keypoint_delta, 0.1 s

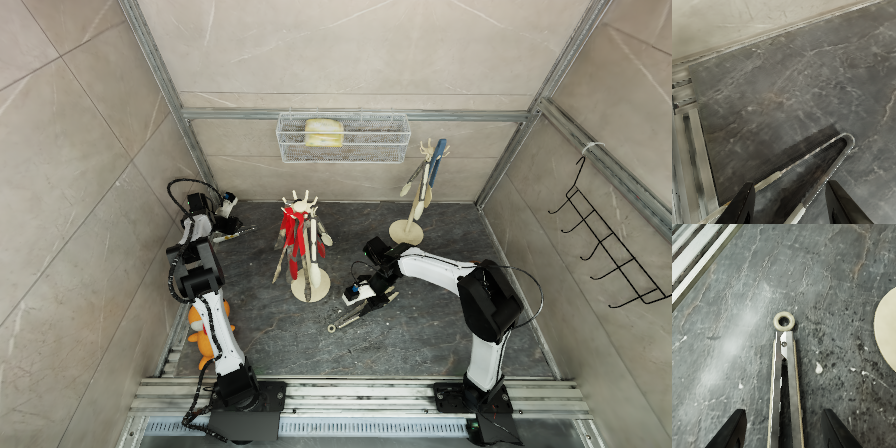R 72 808 344, -55 77 -32, -50 0 87, 51. L -394 823 693, 24 73 64, 93 1 -36, 47. Camera 885, 1 77 64, 100 -1 0

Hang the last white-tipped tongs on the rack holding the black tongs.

R494523500499499504503499495 L500500500504500498496500502
